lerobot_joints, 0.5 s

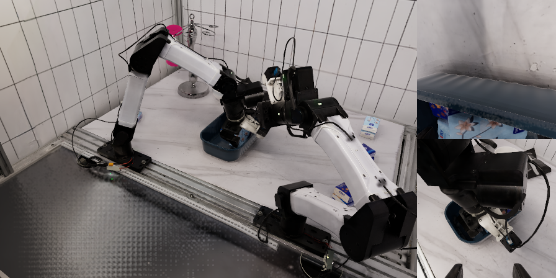R joints 48 29 45 -46 -2 -1, 144 -138 252, 55 67 -50, 77 -64 0, 41. L joints -58 110 78 -43 -16 38, 259 -20 61, 37 -7 -93, -93 5 -37, 89. Camera -589 -391 718, 69 41 -59, 52 -86 1
{"right_j1.pos": 48.0, "right_j2.pos": 29.4, "right_j3.pos": 45.3, "right_j4.pos": -46.4, "right_j5.pos": -1.9, "right_j6.pos": -1.0, "right_grip.pos": 46, "left_j1.pos": -57.9, "left_j2.pos": 110.2, "left_j3.pos": 78.0, "left_j4.pos": -43.1, "left_j5.pos": -16.2, "left_j6.pos": 37.8, "left_grip.pos": 99}

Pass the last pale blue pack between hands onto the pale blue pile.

{"right_j1.pos": 48.0, "right_j2.pos": 29.4, "right_j3.pos": 45.3, "right_j4.pos": -46.4, "right_j5.pos": -1.9, "right_j6.pos": -1.0, "right_grip.pos": 47, "left_j1.pos": -56.9, "left_j2.pos": 111.8, "left_j3.pos": 75.8, "left_j4.pos": -40.0, "left_j5.pos": -16.0, "left_j6.pos": 39.4, "left_grip.pos": 100}
